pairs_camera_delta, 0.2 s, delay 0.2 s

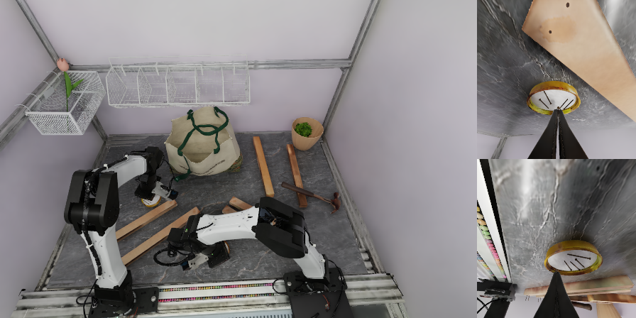R -59 330 785, 24 53 81, -41 -70 58, 0. L -371 152 926, -28 59 76, -19 74 -64, 0. Camera 855, 2 -64 -77

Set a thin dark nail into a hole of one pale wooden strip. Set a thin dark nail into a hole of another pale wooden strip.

R: position x=+6 y=-26 z=-8 rotation rx=+0.1 ry=-5.1 rz=+9.7 grip=-1 | L: position x=+17 y=-6 z=-23 rotation rx=+1.6 ry=+5.3 rz=-8.7 grip=-1
